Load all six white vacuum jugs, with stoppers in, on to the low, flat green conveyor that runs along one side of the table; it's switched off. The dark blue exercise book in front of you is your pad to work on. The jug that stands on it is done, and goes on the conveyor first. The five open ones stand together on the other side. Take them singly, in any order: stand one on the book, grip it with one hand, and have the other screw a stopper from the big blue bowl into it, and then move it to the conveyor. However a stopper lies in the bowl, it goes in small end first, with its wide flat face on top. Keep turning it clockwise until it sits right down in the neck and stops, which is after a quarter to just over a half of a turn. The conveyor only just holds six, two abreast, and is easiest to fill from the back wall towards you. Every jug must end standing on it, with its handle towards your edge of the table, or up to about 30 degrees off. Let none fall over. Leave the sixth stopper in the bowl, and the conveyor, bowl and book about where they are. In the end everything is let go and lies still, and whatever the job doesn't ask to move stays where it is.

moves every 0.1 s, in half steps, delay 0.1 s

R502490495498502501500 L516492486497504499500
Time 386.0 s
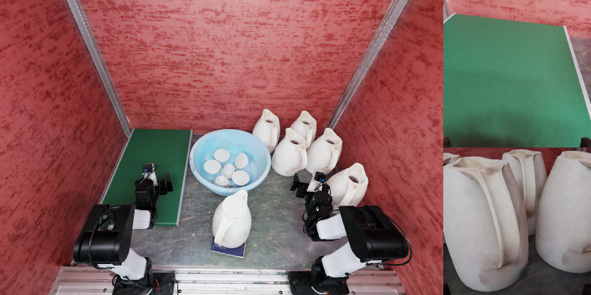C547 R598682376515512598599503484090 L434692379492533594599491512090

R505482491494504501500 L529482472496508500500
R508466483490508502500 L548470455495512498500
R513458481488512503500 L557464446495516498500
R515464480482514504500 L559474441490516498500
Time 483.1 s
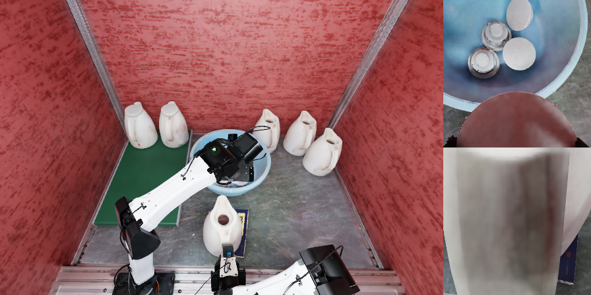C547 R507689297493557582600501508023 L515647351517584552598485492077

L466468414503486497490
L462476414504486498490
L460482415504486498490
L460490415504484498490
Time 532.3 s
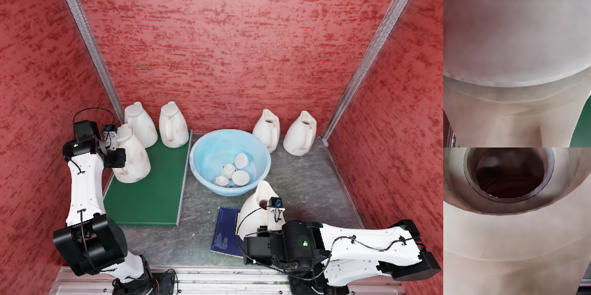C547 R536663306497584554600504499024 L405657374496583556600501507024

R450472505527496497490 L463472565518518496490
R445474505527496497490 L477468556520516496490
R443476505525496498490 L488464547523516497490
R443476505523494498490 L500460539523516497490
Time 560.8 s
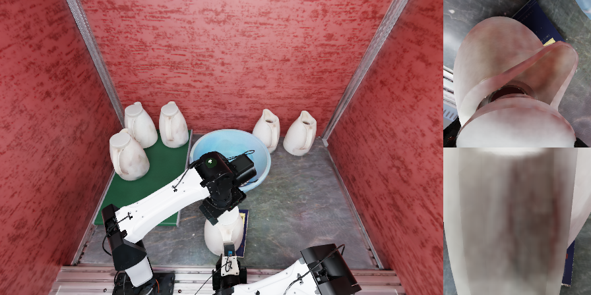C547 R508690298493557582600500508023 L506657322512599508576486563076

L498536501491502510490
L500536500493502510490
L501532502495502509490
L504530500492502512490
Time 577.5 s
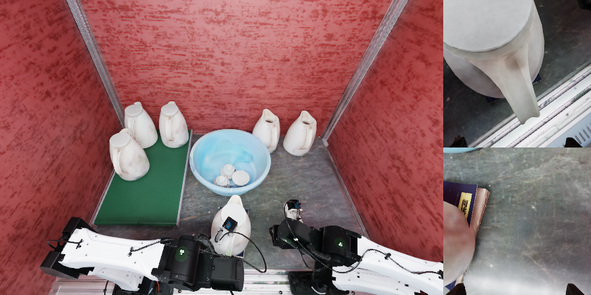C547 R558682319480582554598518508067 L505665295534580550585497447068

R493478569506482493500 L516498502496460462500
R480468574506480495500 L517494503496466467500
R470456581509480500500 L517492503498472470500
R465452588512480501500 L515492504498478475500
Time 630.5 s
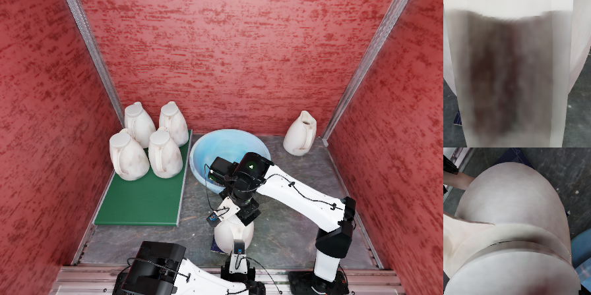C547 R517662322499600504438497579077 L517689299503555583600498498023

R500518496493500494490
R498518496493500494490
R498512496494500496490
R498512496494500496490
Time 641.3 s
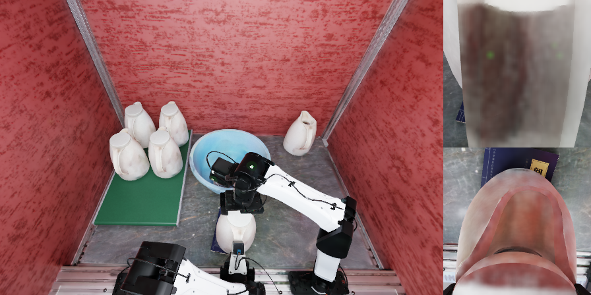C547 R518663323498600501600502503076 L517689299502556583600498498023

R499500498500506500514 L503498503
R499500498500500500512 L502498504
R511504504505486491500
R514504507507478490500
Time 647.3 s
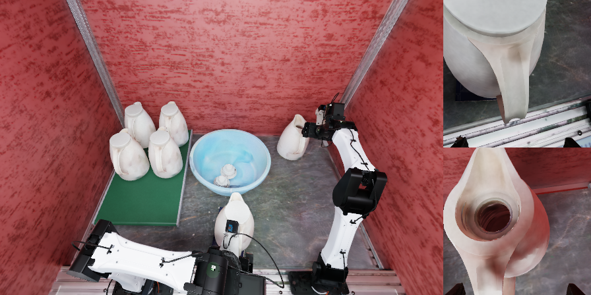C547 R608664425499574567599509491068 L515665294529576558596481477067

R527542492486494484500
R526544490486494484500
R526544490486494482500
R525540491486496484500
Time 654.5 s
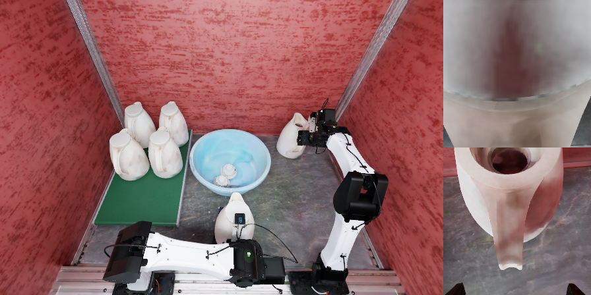C547 R602670417503580560600501493068 L518679306504578563600496498024

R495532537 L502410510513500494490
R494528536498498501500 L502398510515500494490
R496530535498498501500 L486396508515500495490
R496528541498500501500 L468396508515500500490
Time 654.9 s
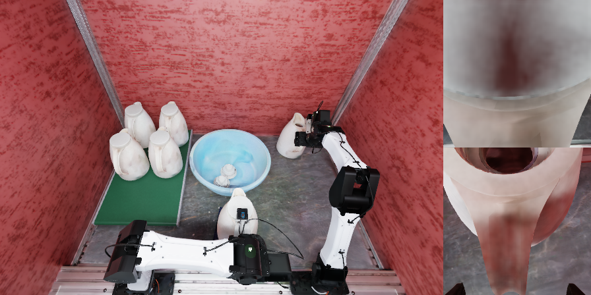C547 R602677422503582558600502493068 L520668306507578563600493498024

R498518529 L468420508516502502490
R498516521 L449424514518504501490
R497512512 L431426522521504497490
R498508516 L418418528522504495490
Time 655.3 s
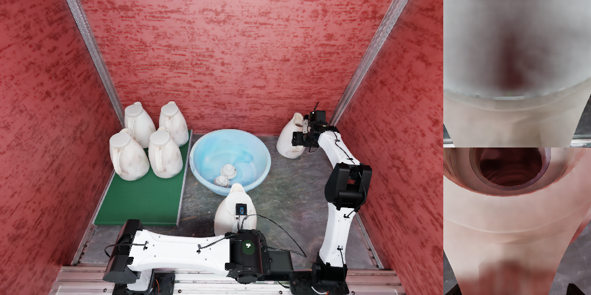C547 R602682426502583556600502493068 L516661306505578563600495498024

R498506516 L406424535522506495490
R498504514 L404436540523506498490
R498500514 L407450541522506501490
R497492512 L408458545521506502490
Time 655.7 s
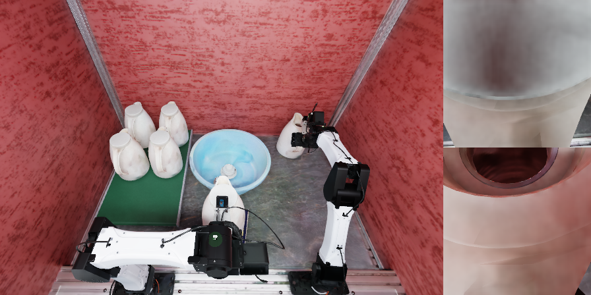C547 R602685427502583555600502493068 L502653308509576564600492496024

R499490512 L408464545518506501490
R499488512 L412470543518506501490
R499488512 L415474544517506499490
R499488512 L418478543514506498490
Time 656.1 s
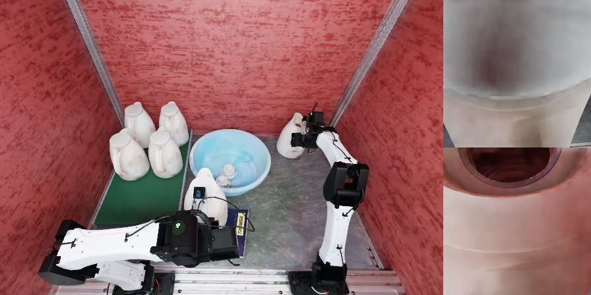C547 R602685427502583555600502493068 L487650313508575566600493496024

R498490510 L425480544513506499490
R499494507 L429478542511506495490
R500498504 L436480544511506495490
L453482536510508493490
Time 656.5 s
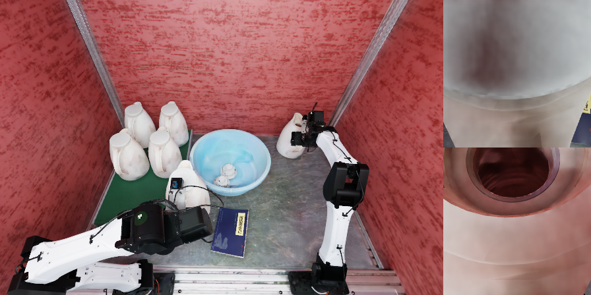C547 R602683428502582557600502493068 L471649319505574567600493500024

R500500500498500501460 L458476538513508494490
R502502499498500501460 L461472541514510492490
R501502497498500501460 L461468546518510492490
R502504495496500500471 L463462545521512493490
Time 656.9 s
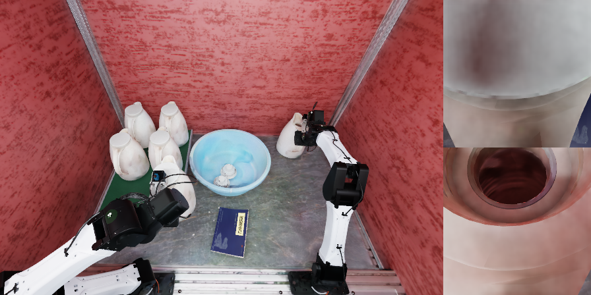C547 R602683429502582558600502493024 L459649324501575566600494505024

R502504495496500500476 L476458544524516494490
R502504495497500499476 L482456548524518494490
R499504494497500499476 L484456549525518493490
R499504494 L485456550528520494490
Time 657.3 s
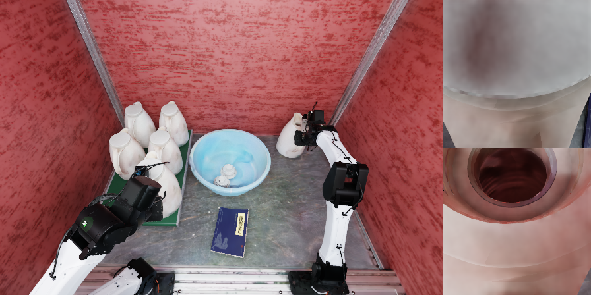C547 R602683429502582558600502493024 L448648326497576565599496509024

R499506494 L488454551531522495490
R499506494 L489450553532524499490
R499506494 L486448557535526500490
R499504494 L481446561536526502490
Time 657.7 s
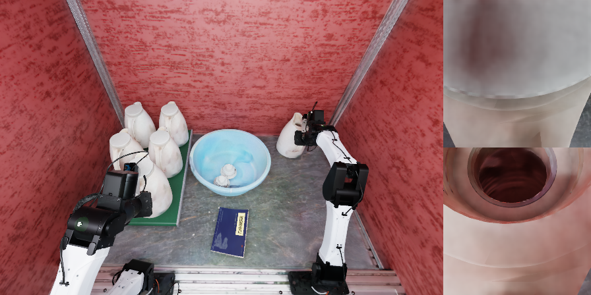C547 R602683429502582558600502493024 L440649328496577563599496511024

R499506494 L473446562537526503490
R500504496 L469446564536528508490
R500504496 L461454561535530509490
R500504496 L456456559533532510490
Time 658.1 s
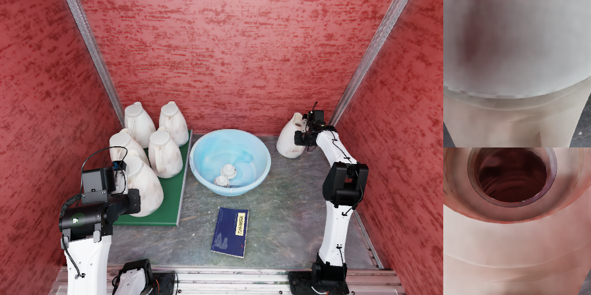C547 R602683429502582557600502493024 L430650330495579561599496513024

R500504496 L449462553528532509490
R500504496 L445468549526534510490
R500504496 L463460545529534511490
R500504496 L459460540529532511490
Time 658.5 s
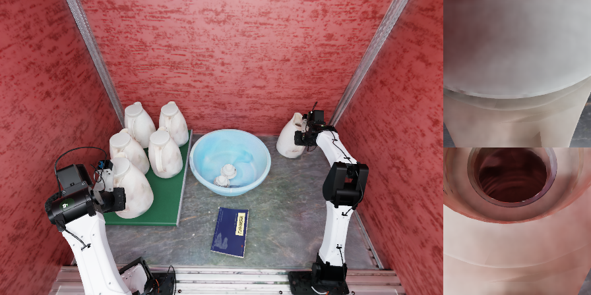C547 R602683429502582558600502493024 L417656332498583555599494513024

R500504496 L455456536531532510490
R500504496 L446458535529530507490
R500504496 L446464535527528508490
R500504496 L459462536528528509490
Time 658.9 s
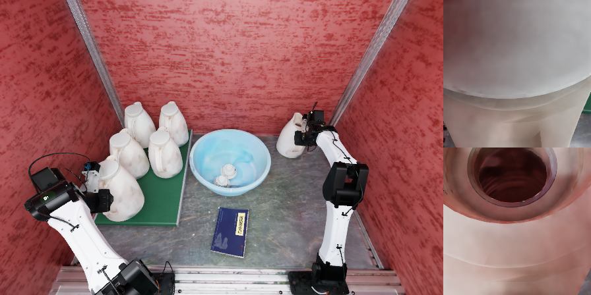C547 R602683429502582558600502493024 L407658331502585553599492510024

R498504496 L472458536531528510490
R498504496 L478456538533524510490
R500504496 L482456539532522508490
R500504496 L487456539532520508490
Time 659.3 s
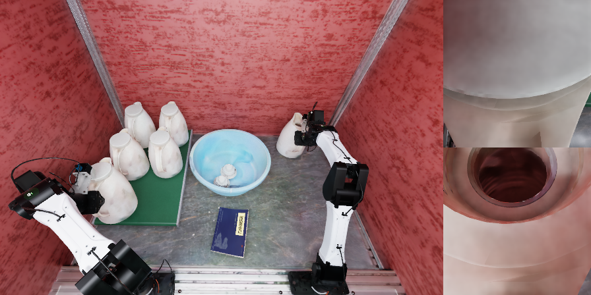C547 R602683429502582558600502493024 L401659330504586551600492505024

R498504496 L494454540532518508490
R500504496 L496452539534518507490
R500502496 L494454540534516507490
R498502496 L491454539533516505490
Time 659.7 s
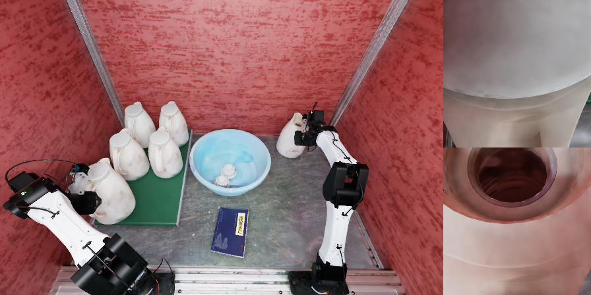C547 R602683429502582558600502493024 L399660330506586551600492503024

R498504496 L489456540531514506490
R500504496 L492454541531514506490
R500504496 L498454540532514508490
R499504498 L502454539534514507490
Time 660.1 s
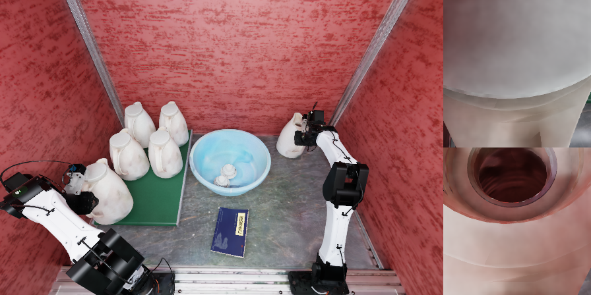C547 R602683429502582558600502493024 L397660331506586551600491502024

R499502498 L506454539534512507490
L506454539533512505490
L506454539533512505490
L506454539533512505490
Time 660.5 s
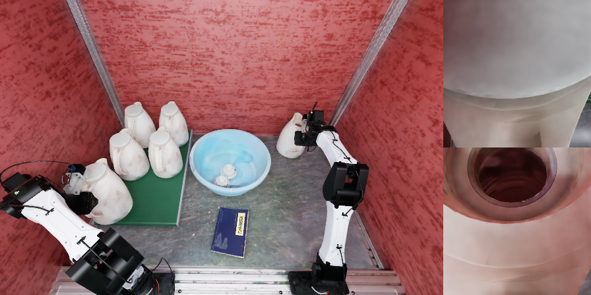C547 R602683429502582558600502493024 L397660331506586551600492502024

L505454537531512506490
L504458533528510505490
L508466527523508503490
L511476519517506499490
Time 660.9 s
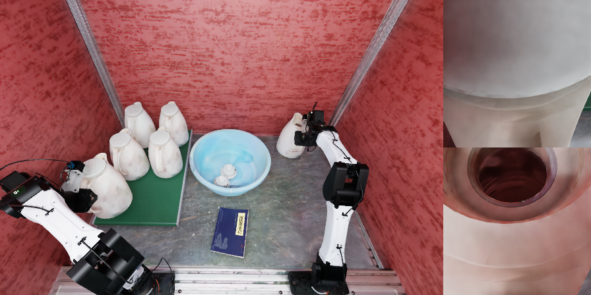C547 R602683429502582557600502493024 L396656334505581559600495497024

L509488511510504498490
L508494508505502496490
L503498503
hold
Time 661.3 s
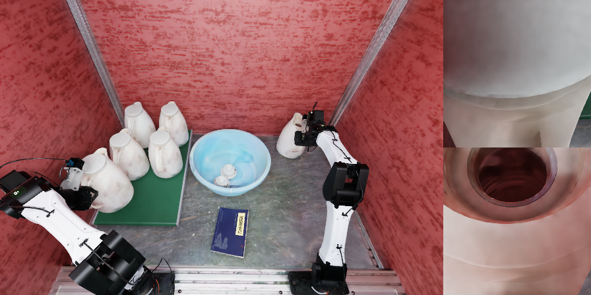C547 R602683428502582557600502493024 L397654335507578562600495495024

hold
L502504499
L502504499
L502504499
L501504497
L499504498
L499504498
L502504499
R501484508504500500490 L500512500
R502466514511500500490 L499522503500500500490
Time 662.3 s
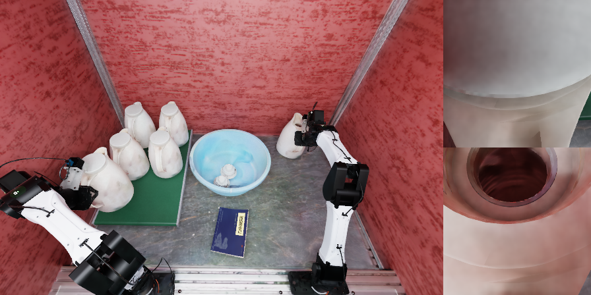C547 R602683428502582556600502493024 L397654335507578562600495495024

R502438523517500499490 L498536505
R503408531526500499490 L499548507501498502490
R504384540532500499490 L501548508
R504360533534500498490 L500544511504500505490
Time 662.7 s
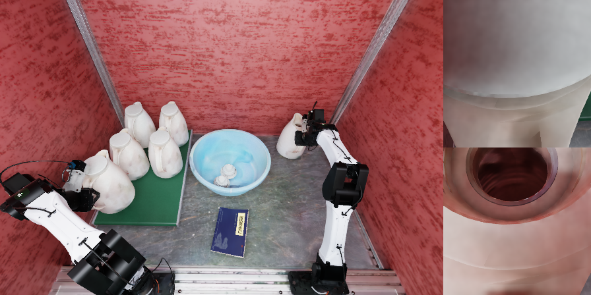C547 R602682427502585553600502493024 L398660336509578562600493495024

R502336530539500498490 L496542511506500508490
R502342534540500497490 L493530510503498507490
R504362540542500497490 L494518507502498505490
R505362535542500497490 L494516507503498507490
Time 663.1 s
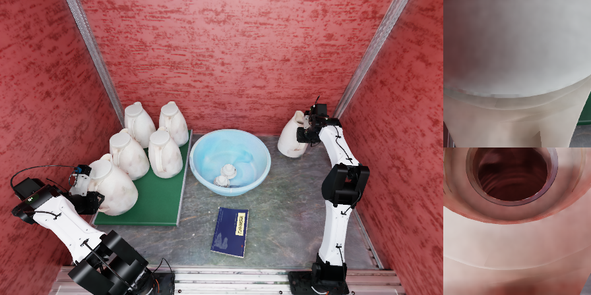C547 R601674425502585552600502493024 L398665337508578563600494495024

R499352518543504498490 L494528507502498505490
R499352522545504498490 L497528503
R500354530547502497490 L499520503
R503350536551502497490 L496510502
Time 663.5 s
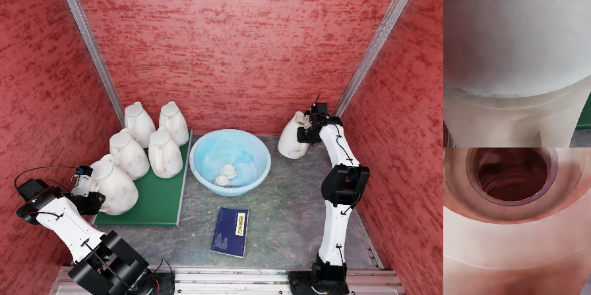C547 R600675423502587548600502493024 L397667338507577563600494495024

R506348539551502497490 L498508501
R508346542553502496490 L500510500
R508346542553502496490 L500510500
R507354541553502496490 L499508498
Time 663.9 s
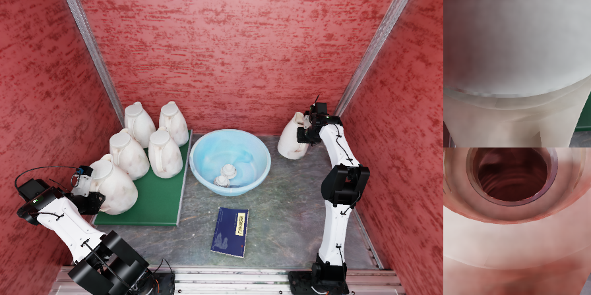C547 R600673423502587550600502493024 L397668338507577564600495495024

R500346520549506498490 L498514501
R495356504545508498490 L496522502
R492382482537510499490 L497526503
R487416466529512500490 L497526503
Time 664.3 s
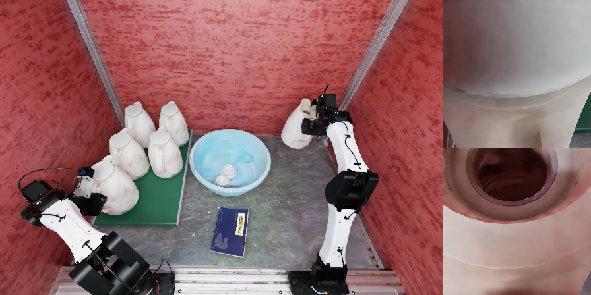C547 R600652420505577564599502490024 L398670338507577564600495495024

R485444461521514502490 L495524502500500504490
R483464457516514502490 L493520503
R484474455516516502490 L492518501
R487478451516516502490 L492512501
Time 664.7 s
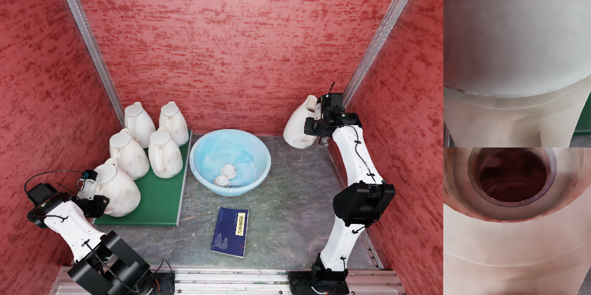C547 R596646407508576564599504484024 L398674339507577564600495495024

R487480451516516502490 L494510501
R489478455518518501490 L496508500
R489484455517518499490 L496508500
R488490453515518500490 L496506500
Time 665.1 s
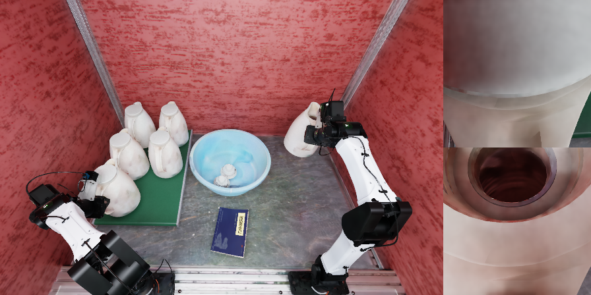C547 R593644393511576564597504478024 L398675339507576564600496495024

R487496451515518500490 L497504497
R489500450513518501490 L497504497
R488504448511518500490 L501512482491498500540
R488504448510518498490 L504520470483496497540
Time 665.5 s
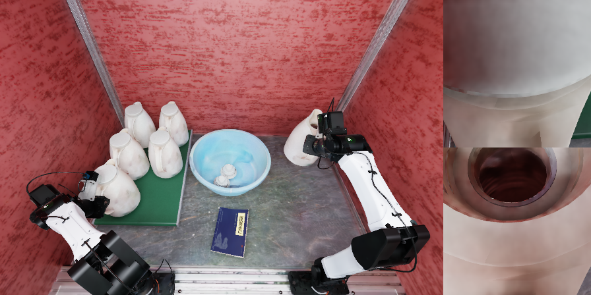C547 R589643380513575565596506473024 L397675339506576565600496495031

R488510444507518497490 L507528457476494491536
R489516441505516498490 L509522450475494489507
R488520439503516497490 L507512447477496488500
R488522439503516497490 L505498447481498491500
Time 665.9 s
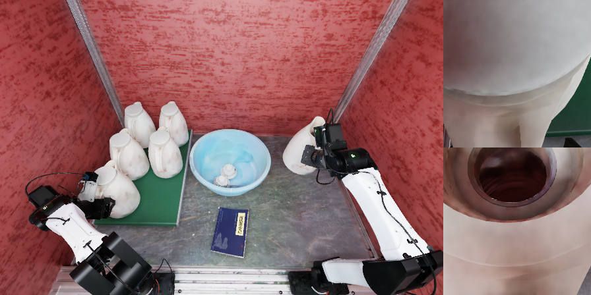C547 R584643367515574566595507470024 L398675337506577563600495497067

R487526440500516496490 L504482455487500495500
R485530441500516496490 L506472460492502497500
R485532441498516495490 L509468465496504495500
R483536442498514495490 L511470471498506495500
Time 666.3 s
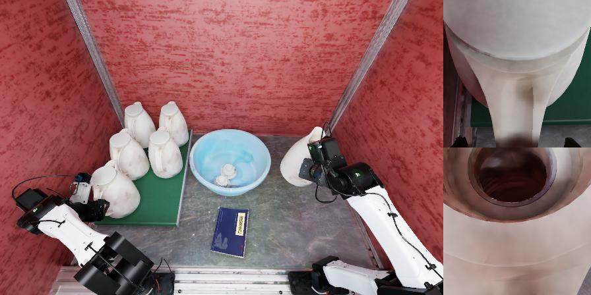C547 R579644353514574566595509470024 L395668333502576565600499498067

R481540443497512493490 L514476472497506493500
R482542445499510492490 L515482474497506493500
R481542447498508490490 L518486472492504492500
R477542449500508489490 L520486471490502491500
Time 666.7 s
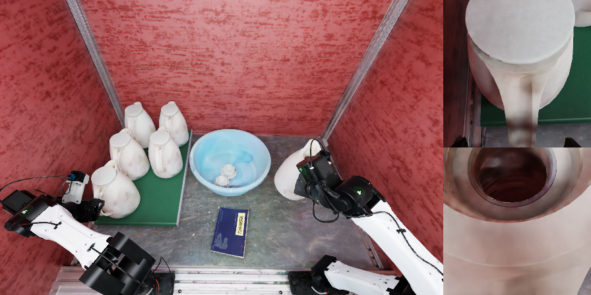C547 R572648340510576564596510473024 L395662331502574568600502496067

R482540460499508487490 L523490472487502490500
R481538462501506487490 L541478479483502490500
R481538467503506483490 L560470487476502491500
R484534468505504482490 L569464487474502492500
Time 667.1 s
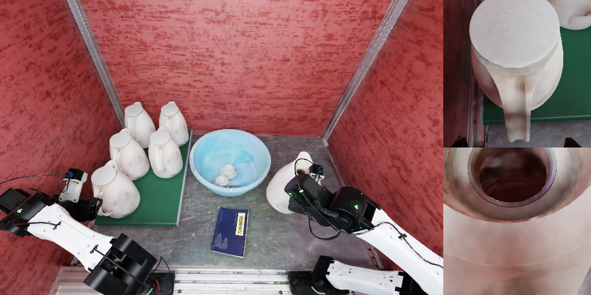C547 R565652330505578562597511479024 L398656332502574568600504493067

R475530469507502482490 L577476492469498490500
R473528473509502481490 L580494493466494487500
R470528476510500478490 L580506497463494486500
R461526476513500479490 L572518501461490487500
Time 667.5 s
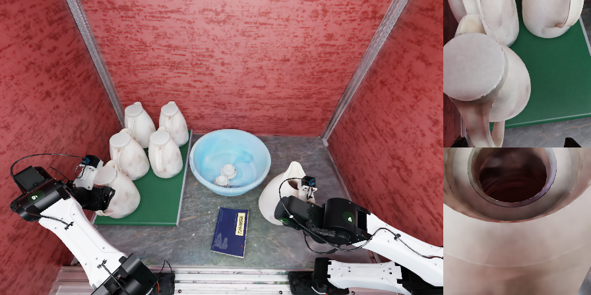C547 R557655321499580560598511486024 L412648336507577564599504484067

R455522476515500480490 L564524507462488488500
R449518479517498479490 L559532509463486490500
R444512481517498484490 L554536513464486494500
R440508483518498486490 L548536518466484498500
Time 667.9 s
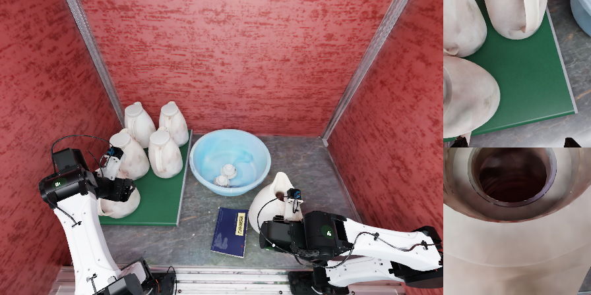C547 R547659313497581559599509492024 L427648341514582556598498479067

R438508484518498486490 L542538525470486500500
R436514485517498484490 L540536530473486503508
R435518483517498484490 L541534532476486506508
R435522483515498485490 L541532534477486508505
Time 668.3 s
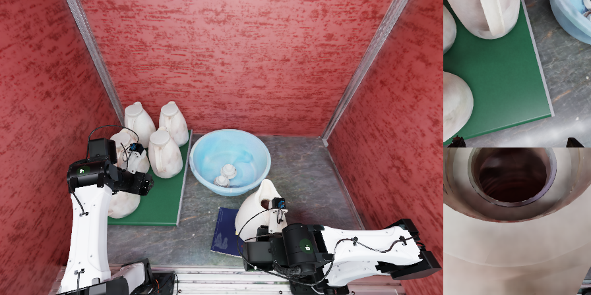C547 R535660306495581558599510495024 L440652346519586548597493475074

R435524483515498485490 L541530534481486511500
R436526485513498485490 L540528537482486513500
R441528485513498485490 L540528537483486512500
R455526492513498485490 L542528540484486514500
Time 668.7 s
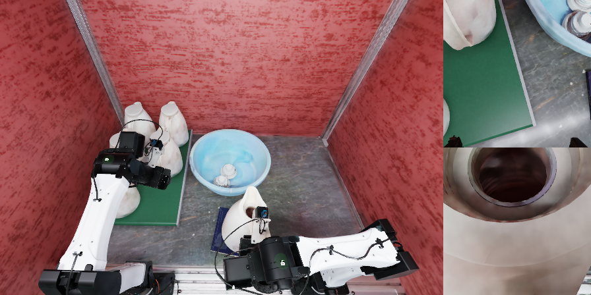C547 R522662300492581558599512497024 L453654352520588543596491473075

R471524498513498485490 L543528542487486515500
R481524502512500484490 L543528542487488515500
R492522508514500483490 L541530543488488516500
R498522510513500481490 L540534546488488516500
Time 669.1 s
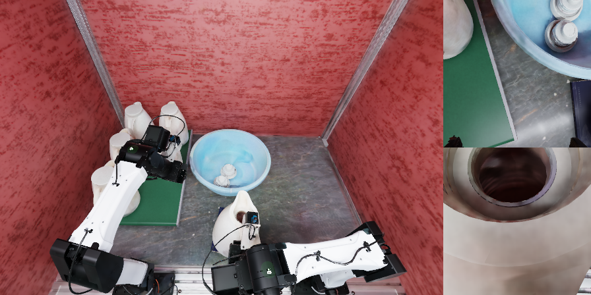C547 R517662298490581557599514498024 L465656359521589540595489472075

R506522513515498480490 L540536546488488518500
R508520514515498480490 L540542546490490517500
R508520514515498480490 L540544546491490519500
R506520515514500478490 L539546544491490519500
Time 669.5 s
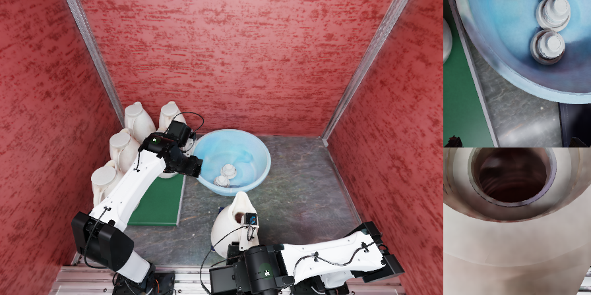C547 R517663297490581557599514498024 L477660365521591537595489471075

R509518516513500481490 L537550543491490519500
R509508516513500485490 L528552538491490519500
R509496516510498493490 L516552532491490519500
R510494513509498496490 L508548527491490519500
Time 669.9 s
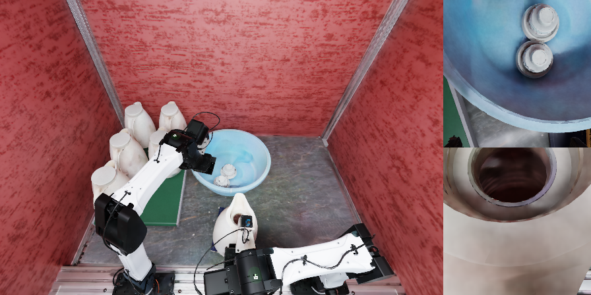C547 R517665298496580560600507498024 L488664371521592534595489471075

R508498508505500498490 L501542522491490519500
R506500504 L497540517493492518500
R504498500 L491540515494492520500
L488540512492492521500
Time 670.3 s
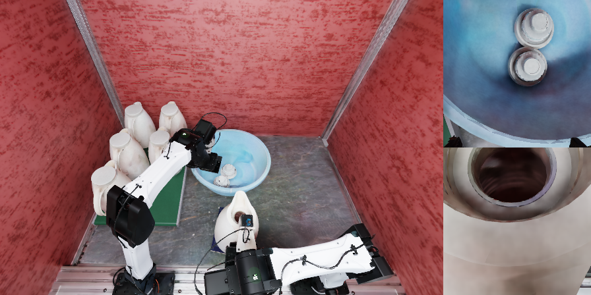C547 R517665299497578562600505499024 L492667373521592533595489472075

L486540513492492521500
L485540511494492520500
L484540509492492521500
L484540509494494520500
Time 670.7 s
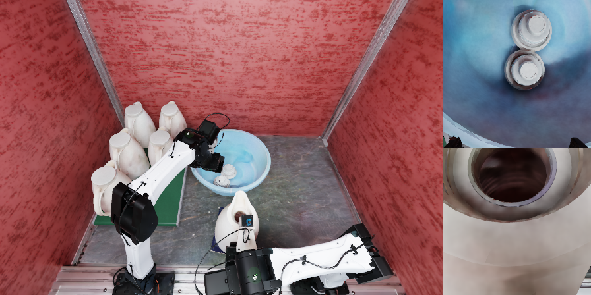C547 R517665299497578562600505499024 L494668375520592533595489472075

L480538509494494520500
L476536504494494520500
L473534503492492521500
L472534501492492521500
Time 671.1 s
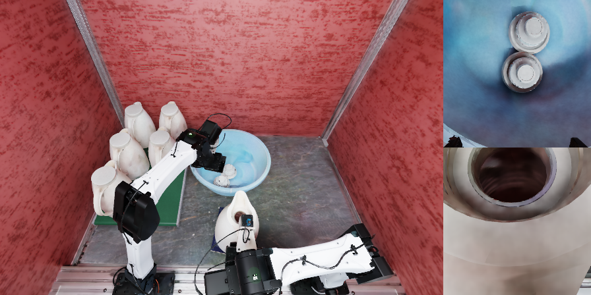C547 R517665299497578562600505499024 L495669375521592533595489472075

L472534501492494521500
L471532500492494521500
L473530499493494518500
L477518497496496515500
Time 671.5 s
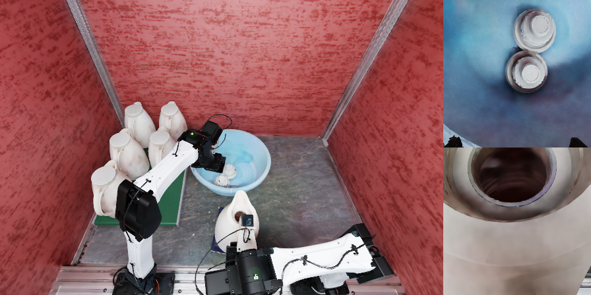C547 R518665299496578562600506499024 L494672376515594531596493474075

L484506498498498510500
L491500500
hold
hold
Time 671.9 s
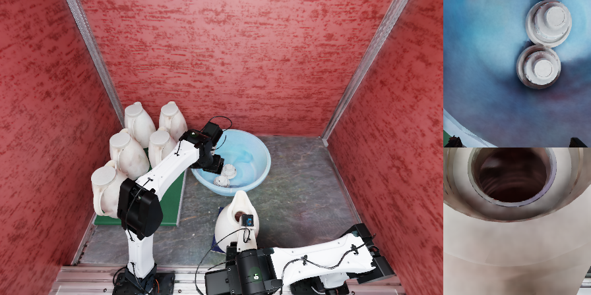C547 R518665299496578562600506499024 L492673376511595531597497475075

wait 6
R500510504499500498490 L516512506
R501518508497502497490 L529526511497500499500
R501528513494502496490 L544546520496500500500
R496534515492502497490 L554560524494500501500
